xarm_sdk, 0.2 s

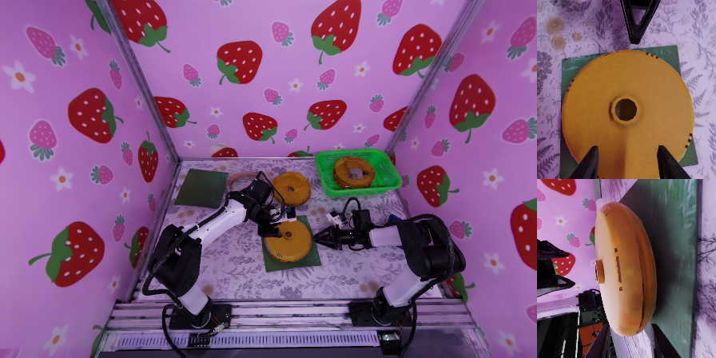R 252 -123 58, 9 95 -31, -3 -31 -95, 33. L 263 35 123, 0 -57 -82, -100 -1 0, 49. Camera -118 77 874, 64 -1 -77, -1 -100 0
right.set_servo_cartesian([252.1, -123.0, 58.0, -108.1, 0.2, -5.6])
right.set_gripper_position(298)
left.set_servo_cartesian([263.5, 34.8, 122.6, 179.9, -35.0, -89.6])
left.set_gripper_position(445)

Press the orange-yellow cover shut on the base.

right.set_servo_cartesian([252.7, -123.8, 65.0, -108.0, 0.7, -5.6])
right.set_gripper_position(305)
left.set_servo_cartesian([265.4, 12.6, 111.4, 180.3, -35.2, -89.6])
left.set_gripper_position(452)
